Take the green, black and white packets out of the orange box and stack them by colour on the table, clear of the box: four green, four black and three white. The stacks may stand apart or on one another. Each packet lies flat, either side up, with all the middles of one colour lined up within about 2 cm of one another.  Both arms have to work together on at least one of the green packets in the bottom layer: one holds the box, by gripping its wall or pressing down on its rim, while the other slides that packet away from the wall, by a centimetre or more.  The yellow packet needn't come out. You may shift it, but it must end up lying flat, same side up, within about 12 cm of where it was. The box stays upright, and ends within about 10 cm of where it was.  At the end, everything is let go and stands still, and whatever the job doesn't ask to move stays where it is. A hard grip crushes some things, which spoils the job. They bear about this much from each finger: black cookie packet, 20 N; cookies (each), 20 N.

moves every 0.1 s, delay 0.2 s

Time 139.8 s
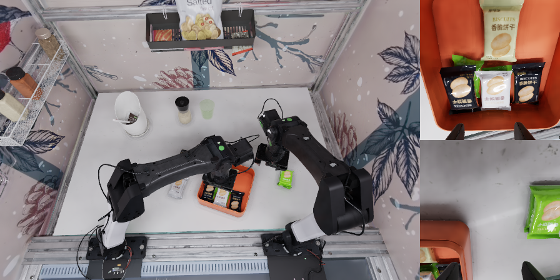C559 R552693335501600502595499469060 L506694318503600502593498464047

L498510492498499504500
L499510493498499504500
L499510493498500504500
L499509494499500504500
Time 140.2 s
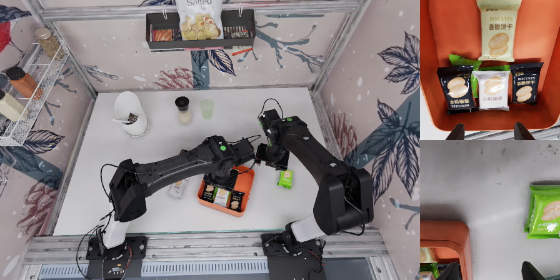C559 R552693335501600502595499469060 L506694317502600501594498465047

L499506496
L499502498
hold
hold
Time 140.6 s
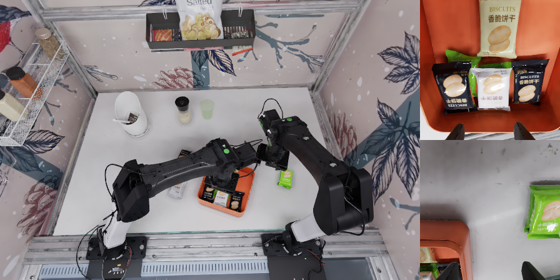C559 R552693335501600502595499469060 L506696315499600500594501465047

hold
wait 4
L501509500500499500500
L504519498
L508525499500498499500
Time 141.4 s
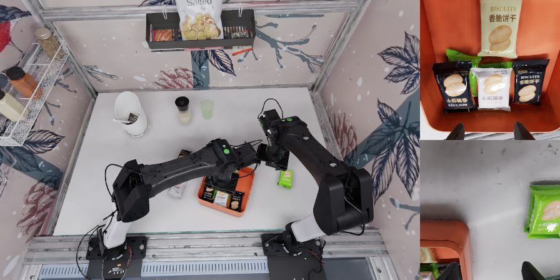C559 R552694335501600502595499469060 L506696316499600500594501465047

L512527500501498497500
L512525502501498497500
L509522502501499497500
L506519502
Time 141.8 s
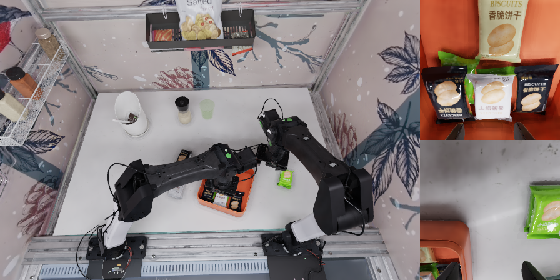C559 R552694335501600502595499469060 L507704315498600500594501467047

L504517501
L503515501
L504514501
L503513501500500499500
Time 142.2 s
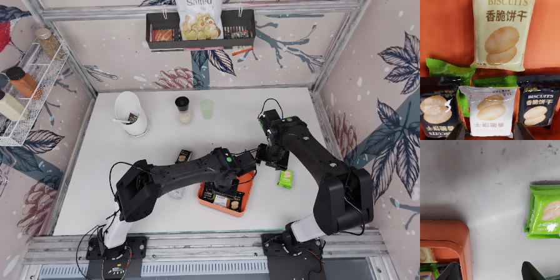C559 R552694335501600502595499469060 L507708315499600500594501467047

L503512501
L502510500
L500508499500500501500
L500506499
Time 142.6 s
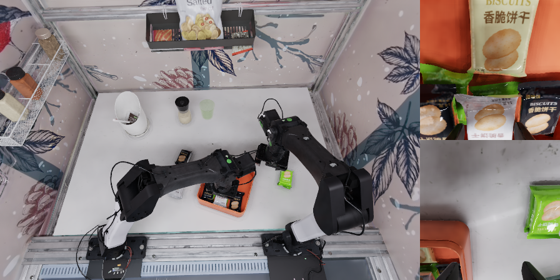C559 R552694335501600502595499469060 L507710315500600501594501467047

L500505499
L500504500
L500504500
L500504500499500500495
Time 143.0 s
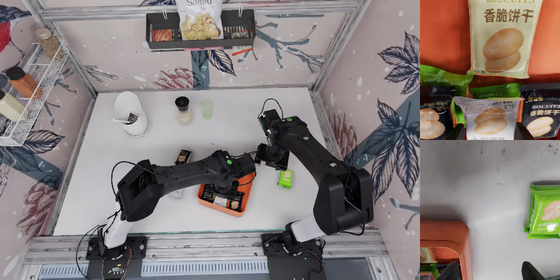C559 R552694335501600502595499469060 L507711315499600501594501467047

L501504500499500500495
L500504500500500500495
L501503500500500500495
L501502500500500500495
L501502500500500500495
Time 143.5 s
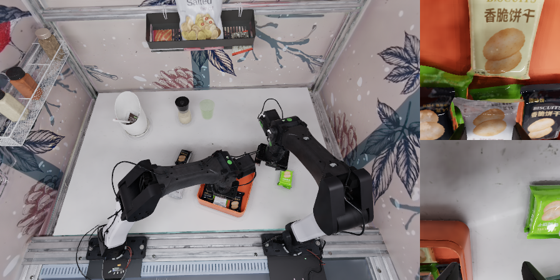C559 R552694335501600502595499469060 L507711315499600500594501467039

L500502500500500500495
hold
hold
hold
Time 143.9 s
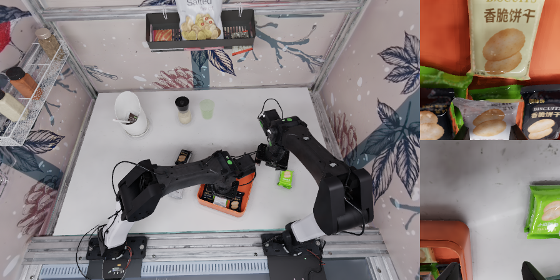C559 R552694335501600502595499469060 L507711315499600500594501467037

L500501500500500500508
hold
L500490500
L500480500
L496467498499500502500
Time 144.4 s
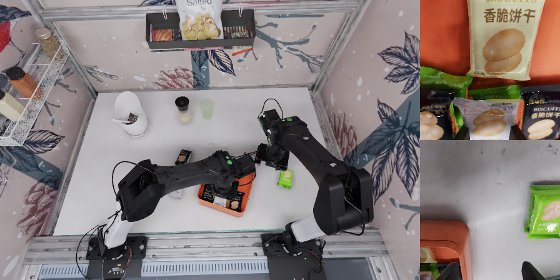C559 R552694335501600502595499469060 L507712315499600500594501467037

L491454496498500503500
L480447498499500501500
L467444499
L455452500500500499500
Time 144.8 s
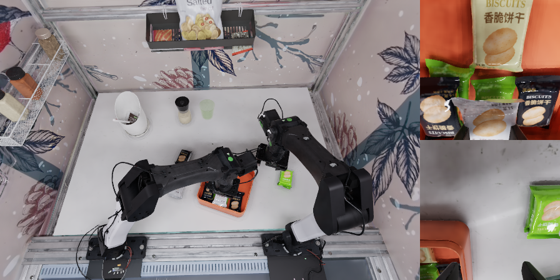C559 R552694335501600502595499469060 L506704314496600499594503467037

L448460502501500497500
L449473503501500497500
L454482504501501497500
L459488506502502496500
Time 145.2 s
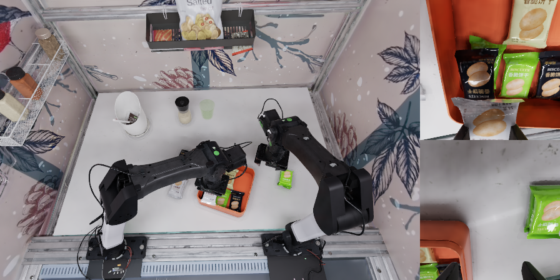C559 R552694335501600502595499469060 L492696314495600499595504468037

L459489506502502496500
L460489506503502495500
L465488506503502494500
L470489505503502494500
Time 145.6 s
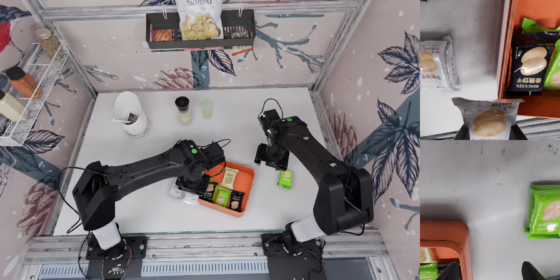C559 R552694335501600502595499469060 L478697314494600497595505469037

L476490506503502495500
L485490505503502495500
L488490504503502496500
L489489503503502496500
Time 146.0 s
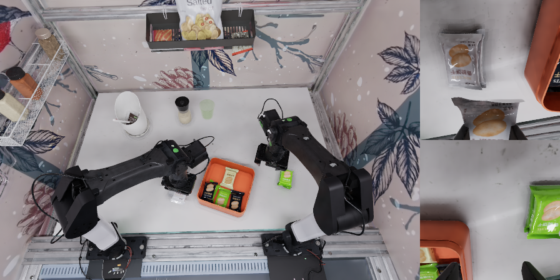C559 R552694335501600502595499469060 L468698315496600498595503469037

L488489503503501496500
L488489503503501496500
L489489504503501496500
L490489504503501497500
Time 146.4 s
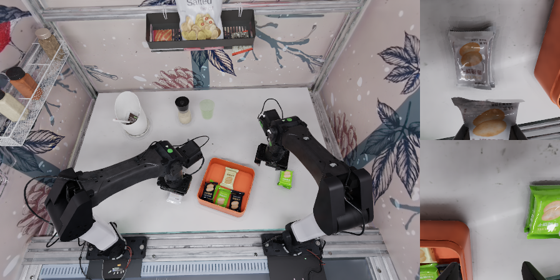C559 R552694335501600502595499469060 L465698315496600498595503468037

L490489504503501497500
L491489503503500497500
L493488503503500497500
L496488503503500497500
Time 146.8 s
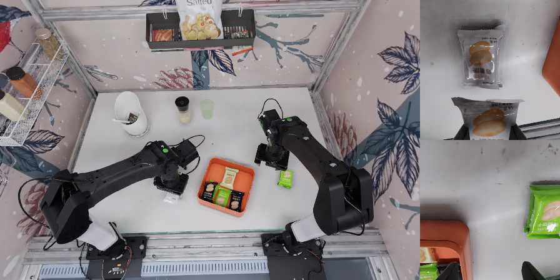C559 R552694335501600502595499469060 L463699315496600498595503468037

L498488503503501497500
L498488503503501497500
L498488503503500497500
L498489502502500497500
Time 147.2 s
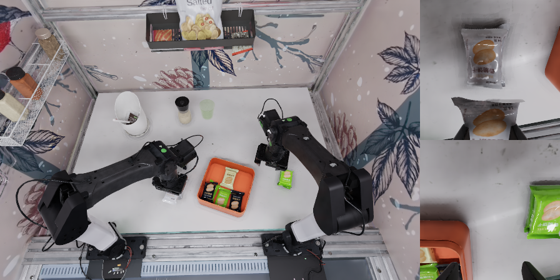C559 R552694335501600502595499469060 L462698315497600498595502468037

L498493501
L499497500
hold
hold
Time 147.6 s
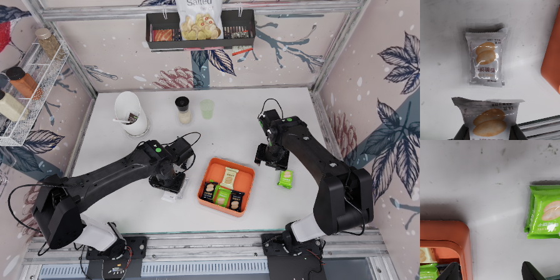C559 R552694335501600502595499469060 L462696316499600501595501468037

hold
hold
hold
L502499501
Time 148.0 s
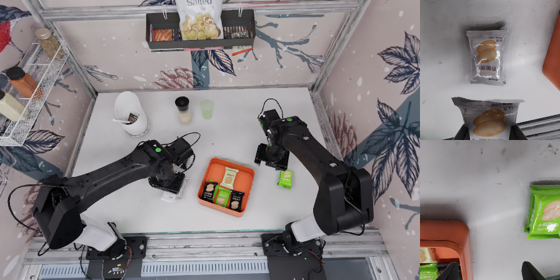C559 R552694335501600502595499469060 L461696316499600500595501468037

L504505509
L506511518
R489500494501500500495 L509520526500500499500
R477500488502501499495 L512526531502501498500
R466500482503501499495 L512525524503501497500
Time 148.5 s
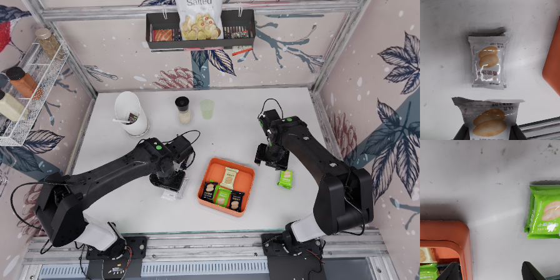C559 R551694335501600502595499468058 L462698320498600499595501469037

R462498481505502499495 L511521518503501497500
R464496483507505499495 L509518512503501497500
R465495484508506498495 L505518506
R465496484508507498495 L501518501499501500500
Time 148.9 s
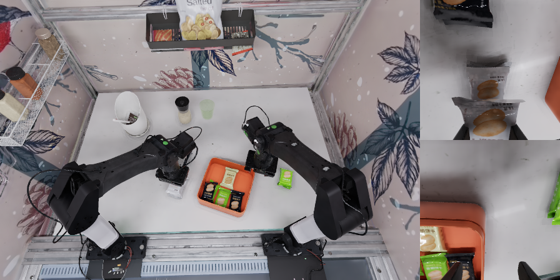C559 R538695328502600502596499472051 L464703326501600502595500468037

R465496484508507498500 L498518497
R478496491507507498500 L497516497
R478497492506507498500 L496513496498500502500
R474497491507506498500 L497511495497500502500
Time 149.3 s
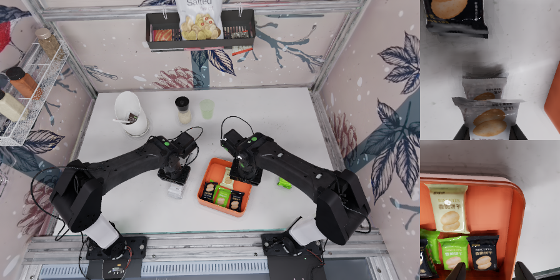C559 R526695321503600507596499471047 L465706327501600503595500468037

R466498488507505498500 L496510495497500502500
R461496488508504499500 L496510495497500502524
R463496491508506499500 L496510495497500502524
R477495498507506499500 L496500495497500502513
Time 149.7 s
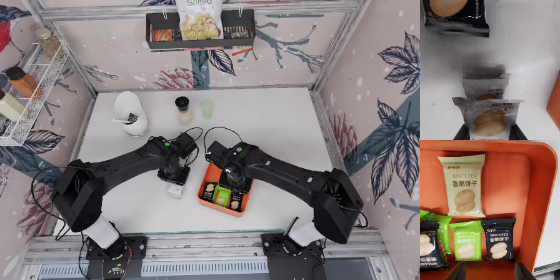C559 R516696315505599509595498469047 L465706327501600502595500468046

R489495503506505499500 L497490495497500502500
R498495507505504499500 L494480495497500503500
R500494507504503499500 L494473498497500502500
R500494507504502500500 L492472498497500502500
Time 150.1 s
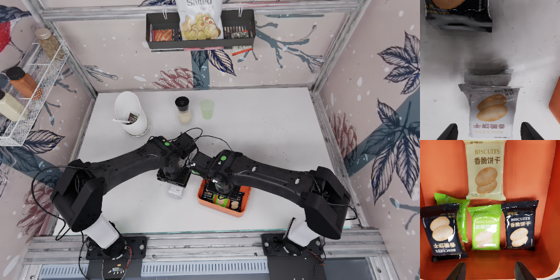C559 R510696312506599512594498466047 L464704326499600500595501467060

R500495507504501500500 L491477496497500502500
R501496505503500499500 L493484499498501501500
R501497503 L495488503499502500500
R500497502 L497490507501503499500
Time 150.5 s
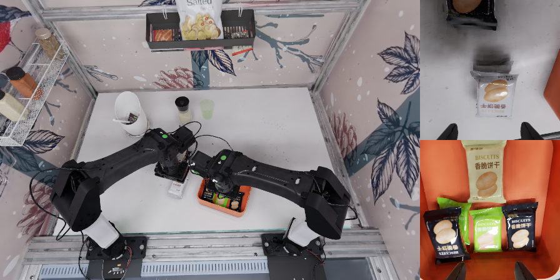C559 R510695314506599514593499464047 L462698326497600498595502468060

L499492509502503498500
L500494508501503498500
L501495509501503498500
L502494510502503498500
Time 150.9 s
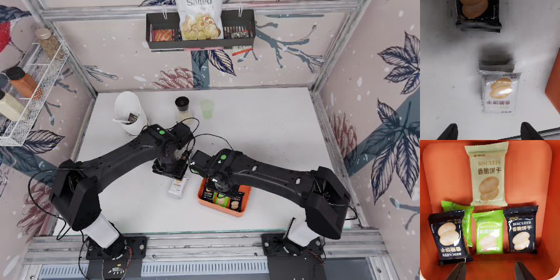C559 R510695314506599515593499464047 L461696329498600499594501466060

L502497507
L501499503
L501500502
L502500501
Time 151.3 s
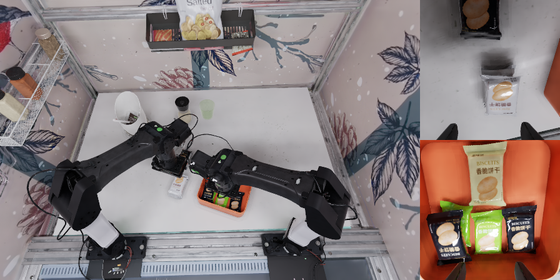C559 R510695314507599515593499464047 L461695331499600500593501464060

L502500501
L502501501
L502500501
L501501501
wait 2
